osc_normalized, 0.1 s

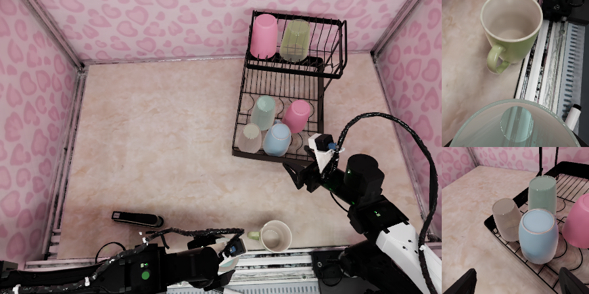R 273 -162 164, 70 57 -43, 56 -81 -17, 80. L 36 45 112, 14 -63 -76, -96 -26 4, 77. Camera 27 52 860, 38 -1 -93, -4 -100 -1

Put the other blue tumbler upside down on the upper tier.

[-0.054, 0.017, -0.002, 0.082, -0.014, -0.011, -0.79, 0.007, -0.002, 0.040, -0.033, 0.015, 0.035, 0.20]
